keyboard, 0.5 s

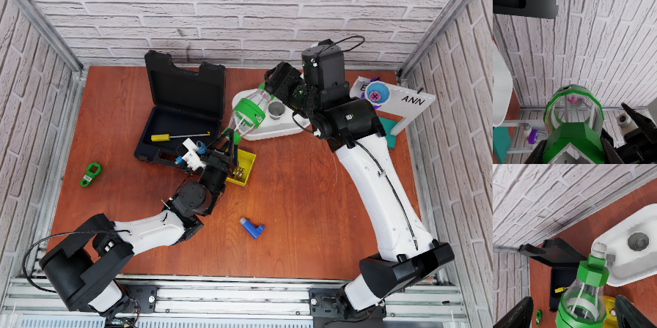R 82 578 400, -36 62 70, 76 63 -17, 69. L -33 682 316, 37 -12 92, -16 -98 -6, 43. Camera 911, 1 94 34, 100 -1 0

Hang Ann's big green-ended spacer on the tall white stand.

R> a13 f5 w12 k2 e3 j1 L> x43
